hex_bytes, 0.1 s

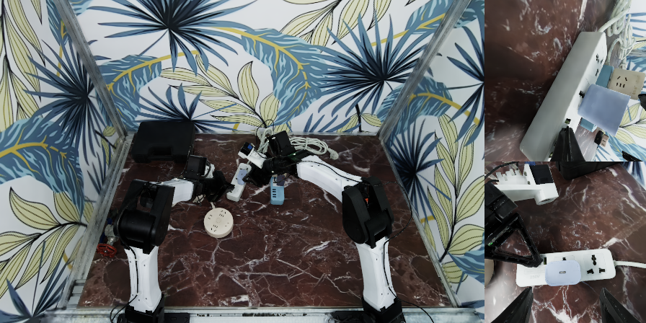R 43 792 577, -64 71 29, 41 1 91, 64. L -24 849 551, 71 60 37, 53 -80 29, 0. Camera 890, 2 78 62, 100 -2 0

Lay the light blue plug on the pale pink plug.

8028027FA8008008004E4800800800800800800FFF
